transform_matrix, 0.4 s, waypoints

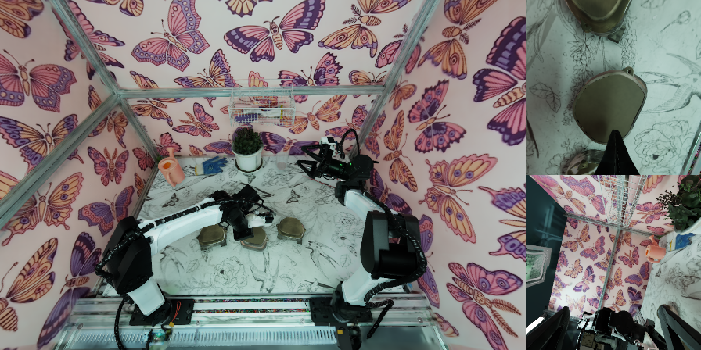R 421 -189 328, 38 92 12, 24 3 -97, 95. L 239 11 92, 1 -25 -97, -98 -18 4, 0. Camera -49 -48 798, 64 0 -77, -1 -100 -1
right matrix: 0.893 0.239 0.381 0.421 -0.399 0.028 0.917 -0.189 0.209 -0.971 0.121 0.328; gripper: 0.095
left matrix: 0.182 -0.983 0.005 0.239 -0.953 -0.178 -0.246 0.011 0.242 0.040 -0.969 0.092; gripper: 0.000

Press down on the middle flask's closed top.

right matrix: 0.893 0.238 0.381 0.421 -0.399 0.029 0.917 -0.189 0.207 -0.971 0.120 0.328
left matrix: 0.200 -0.978 0.054 0.250 -0.946 -0.207 -0.250 0.003 0.256 -0.001 -0.967 0.085
